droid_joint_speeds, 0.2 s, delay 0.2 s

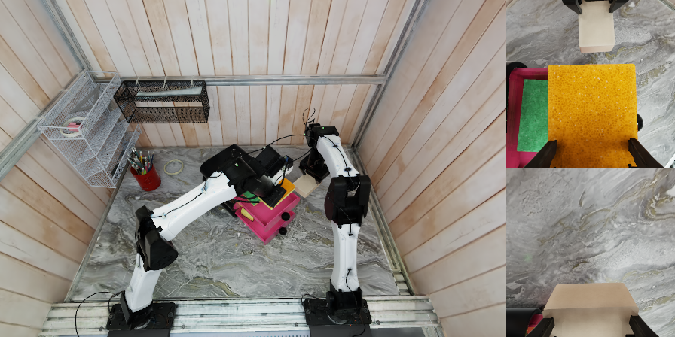R joints 4 131 126 -83 4 51, 451 -291 118, 2 -5 -100, -74 -67 2, 58. L joints -55 122 128 -64 -3 -6, 311 -119 232, 35 -40 -85, -75 -66 0, 56. Camera -123 -49 880, 64 0 -77, -2 -100 -1

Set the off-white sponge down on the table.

[-0.01, -0.01, -0.19, 0.16, 0.00, 0.00, 0.43, 0.00, 0.00, 0.00, -0.01, 0.00, 0.00, 0.45]
